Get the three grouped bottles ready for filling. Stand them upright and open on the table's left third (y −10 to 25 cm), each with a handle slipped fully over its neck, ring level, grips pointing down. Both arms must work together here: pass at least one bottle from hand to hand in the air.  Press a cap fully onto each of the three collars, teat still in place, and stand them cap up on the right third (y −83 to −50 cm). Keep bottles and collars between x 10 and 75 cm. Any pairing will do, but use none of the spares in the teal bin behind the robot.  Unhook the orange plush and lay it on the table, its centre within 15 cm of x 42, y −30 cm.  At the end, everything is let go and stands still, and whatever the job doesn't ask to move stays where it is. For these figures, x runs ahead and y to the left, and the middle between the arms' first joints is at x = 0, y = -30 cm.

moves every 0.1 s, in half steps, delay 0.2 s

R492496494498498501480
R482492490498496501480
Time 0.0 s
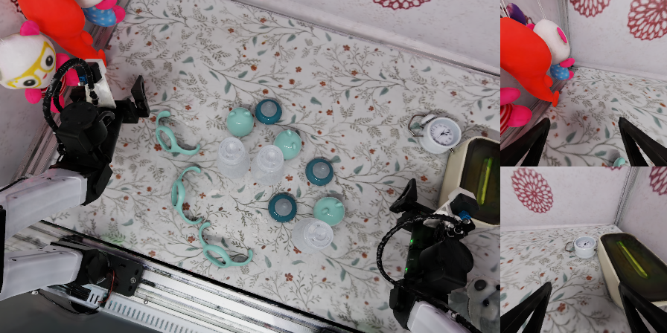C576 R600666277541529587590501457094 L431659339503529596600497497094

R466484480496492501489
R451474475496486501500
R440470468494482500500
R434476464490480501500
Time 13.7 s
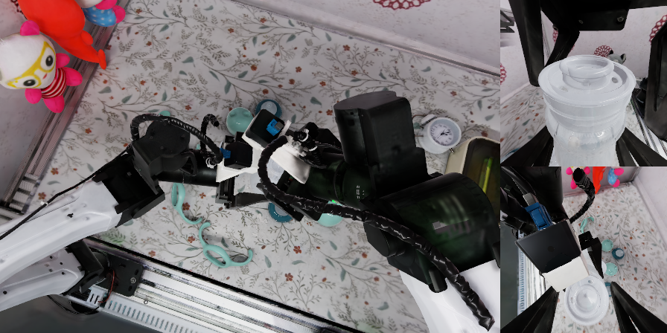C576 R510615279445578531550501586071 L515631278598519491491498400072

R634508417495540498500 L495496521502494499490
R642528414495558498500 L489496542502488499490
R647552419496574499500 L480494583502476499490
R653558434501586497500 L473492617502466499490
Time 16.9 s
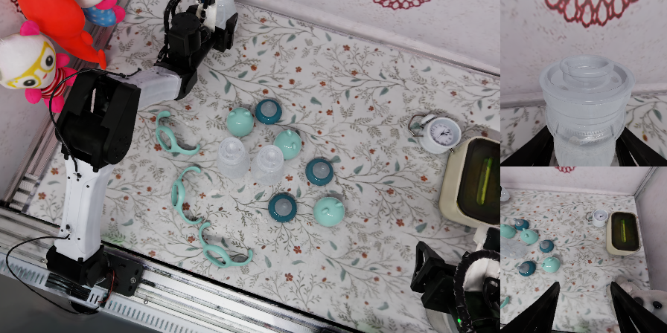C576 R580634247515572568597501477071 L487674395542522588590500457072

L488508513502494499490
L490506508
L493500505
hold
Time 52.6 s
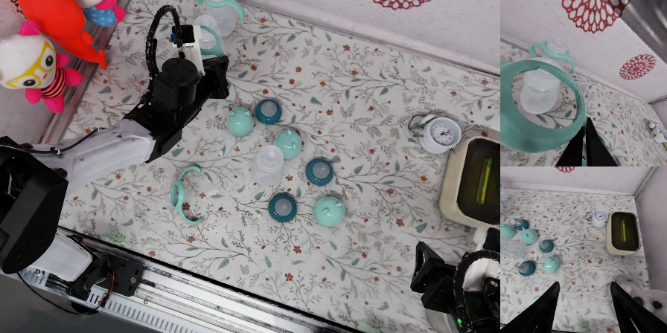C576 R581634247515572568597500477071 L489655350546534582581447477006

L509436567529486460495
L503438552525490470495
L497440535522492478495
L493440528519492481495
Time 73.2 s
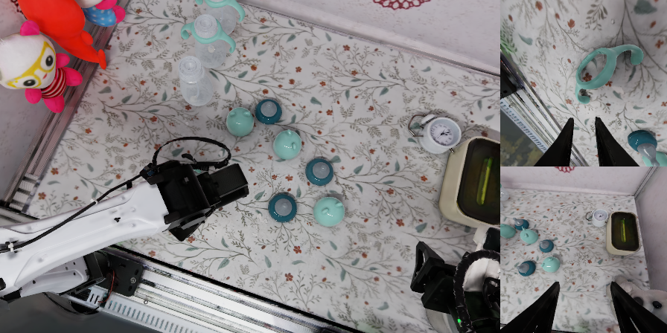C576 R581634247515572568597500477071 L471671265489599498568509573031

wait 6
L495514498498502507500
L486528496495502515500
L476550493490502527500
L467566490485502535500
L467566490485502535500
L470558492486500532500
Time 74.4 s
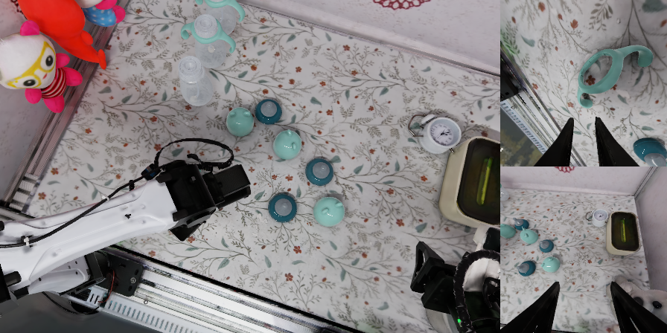C576 R581634247515572568597500477071 L469675265482598495567515573031

L477542495490500525500
L480534497492500520500
L487520498496500512500
L492510501498500507500
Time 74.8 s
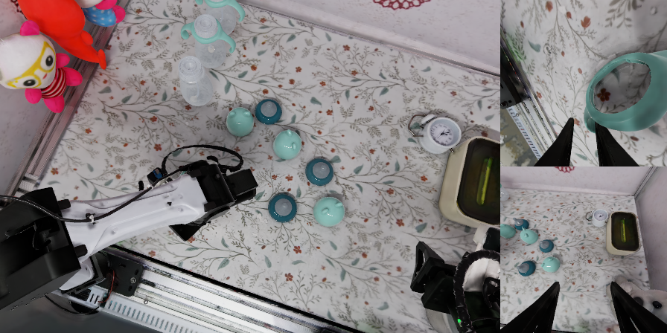C576 R581634247515572568597500477071 L465684263468594488564531571031

L492508501498500507500
L492508503498500507500
L492508501498500507500
L492508501498500507500
L494504502499500504469
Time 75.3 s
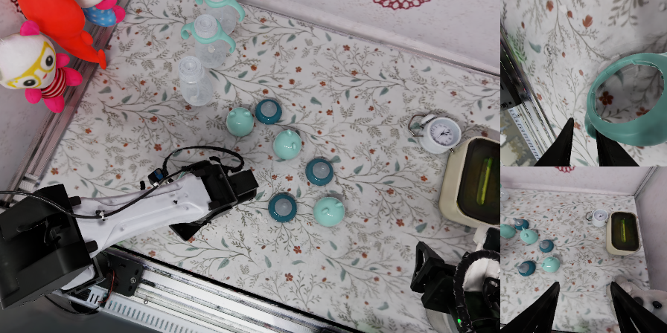C576 R581634247515572568597500477071 L465685263466593488563533570031

L496502501501500502469
L498500501501498502488
L500500500500498500494
L500500500500498500494
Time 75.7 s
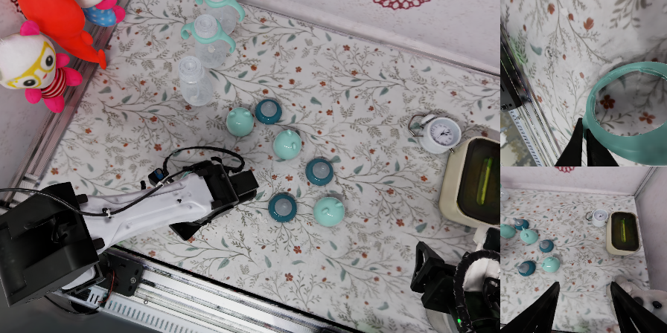C576 R581634247515572568597500477071 L464686263464592488563534570007

L500500500500500500494
L500480500
L500462500
L507448521502510480494
L515440542504522458494
L521450567512538438494
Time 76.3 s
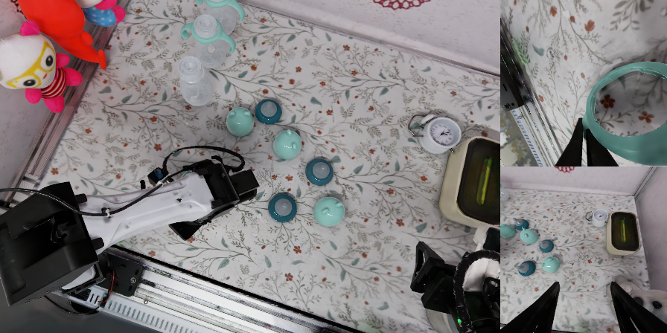C576 R581634247515572568597500477071 L464684263464592488563534570006

L528470579519552428494
L537488589529566431494
L548492600539572431494
L556480612552578437494
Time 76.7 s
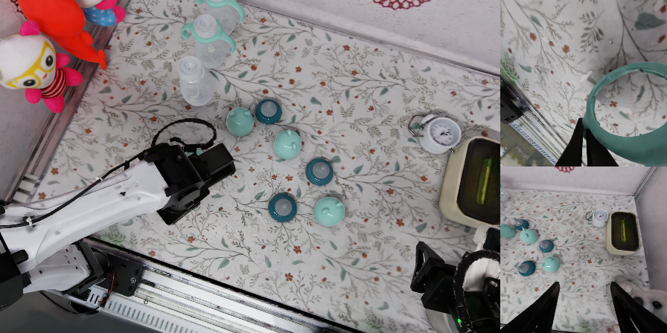C576 R581634247515572568597500477071 L463678273487599496577513562006

L559468619564580441494
L558454628574580451494
L554446629583580458495
L549434635591578468495
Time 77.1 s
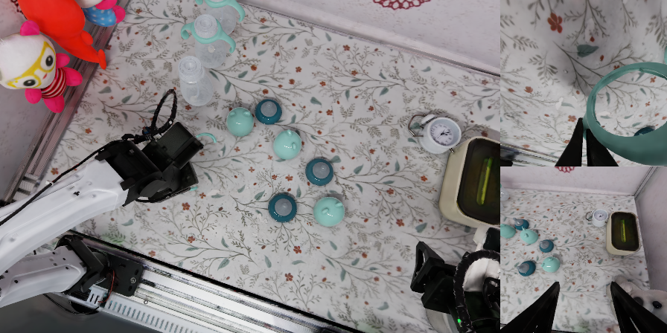C576 R581634247515572568597500477071 L464678286513598513592483535006

L543422635598576476495
L537408637604574487495
L531396637611570495495
L524386636614566505495
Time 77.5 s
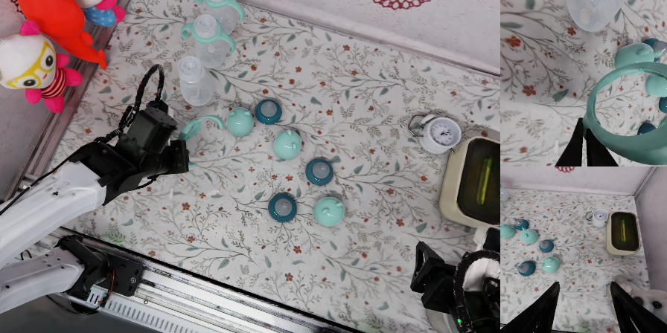C576 R581634247515572568597500477071 L465676302531588535595468496006

L517378632618562512495
L509368628620558522495
L502364622623554529495
L495364612622548540495
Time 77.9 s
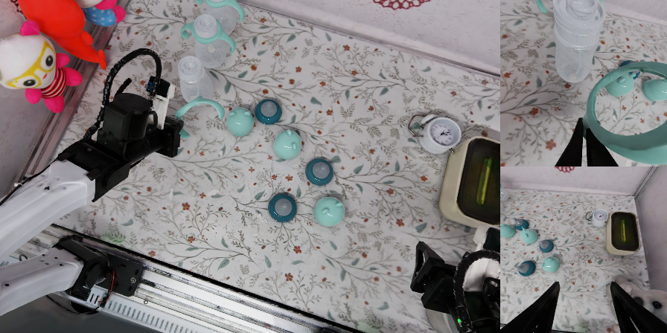C576 R581634247515572568597500477071 L463669319540570559590484459006

L489360601624542546495
L483356591624536552495
L480348583624530556495
L492376573608524547495
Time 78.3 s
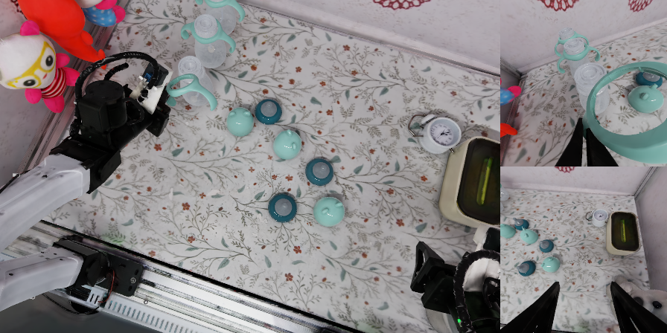C576 R581634247515572568597500477071 L458659335541548577578525443006

L505404562589520537495
L522438552567516521495
L529454547552512509495
L529446541546510499495
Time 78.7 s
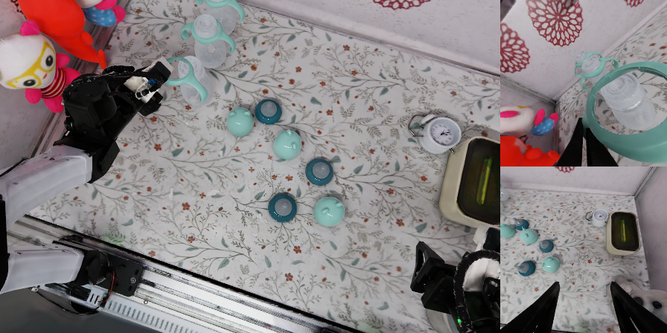C576 R581634247515572568597500477071 L454654345540530586561561450006

L529444534539508495495
L522444520532506495495
L518446510526506495495
L515446507524506496495
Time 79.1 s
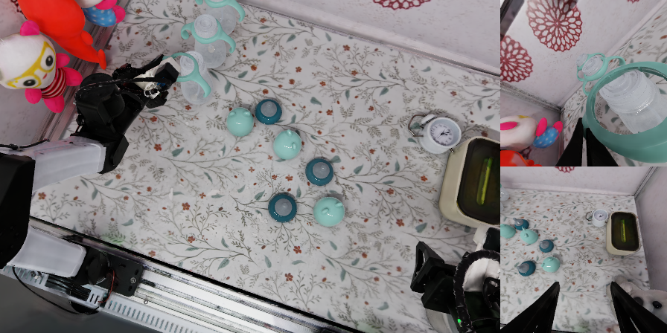C576 R581634247515572568597500477071 L456656351541522588558568456006

L515446507521506495495
L515448507521506495495
L517448507521506495495
L515448505521504495495
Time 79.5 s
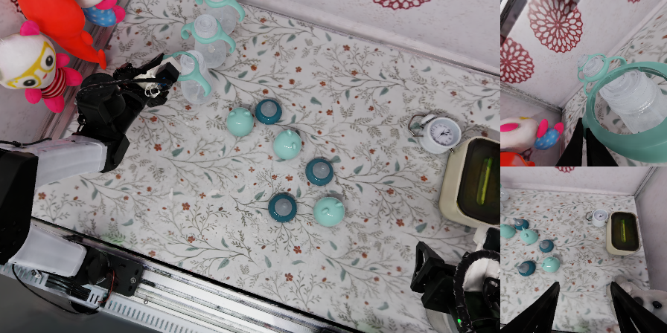C576 R581634247515572568597500477071 L456656351541521589558569457006

L513450506519504493495
L510458503517504494495
L505470502511502496495
L503482501508500497495
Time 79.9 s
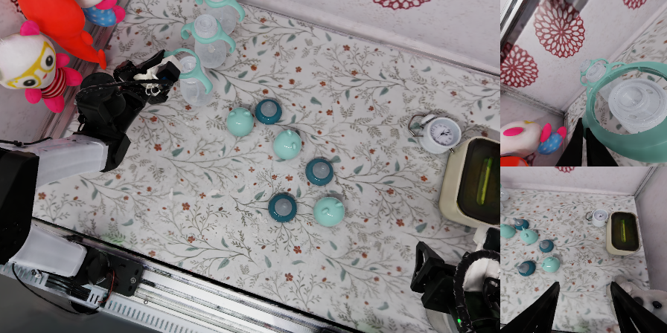C576 R581634247515572568597500477071 L457653352543516589558571459006

L500492500
hold
hold
hold
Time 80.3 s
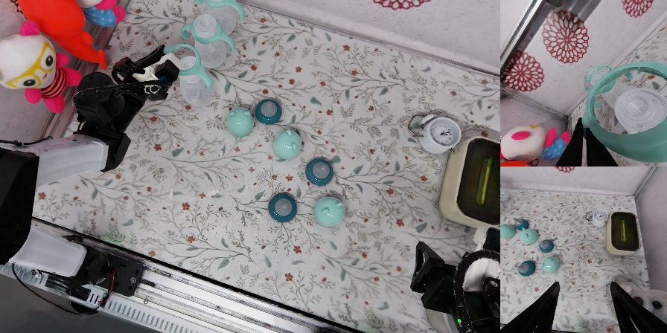C576 R581634247515572568597500477071 L458650352544511589558572462006

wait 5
L503516503494500496495
L508528506490500491495
L511542507490498489495
L510550509490498489495
L505550507495498491495
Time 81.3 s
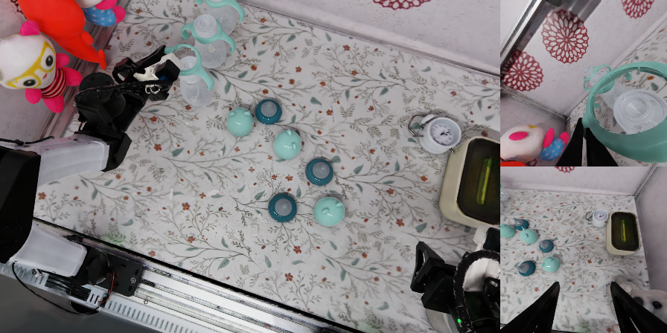C576 R581634247515572568597500477071 L459651352544512589559570461006

L500542506500498494495
L499536504
L499534503
L498528501
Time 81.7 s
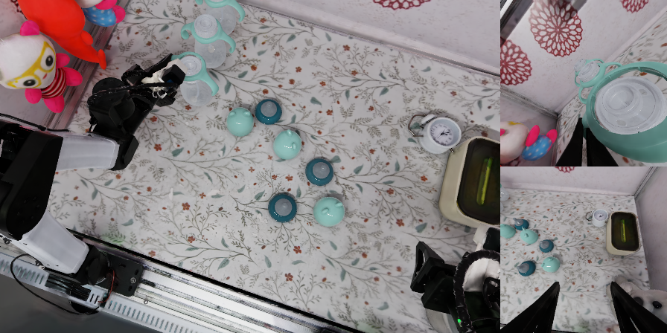C576 R581634247515572568597500477071 L460660353544515588561567458006

L497524499
L497516499
L497510497
L497510497
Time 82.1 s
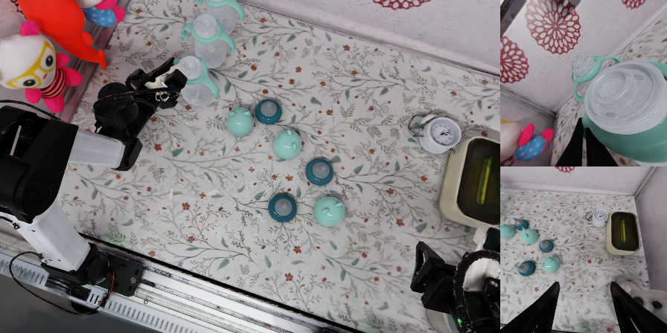C576 R581634247515572568597500477071 L460664353544514589562567459006

L497510497
L497514497
L497516497
L497514497
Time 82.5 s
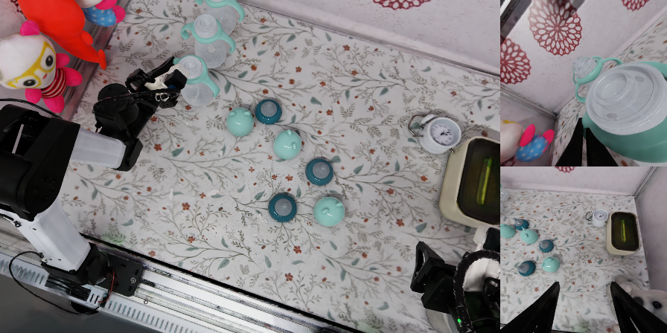C576 R581634247515572568597500477071 L460663354544512589562567460006

L497512497
L499506496
L499506496
L499504498
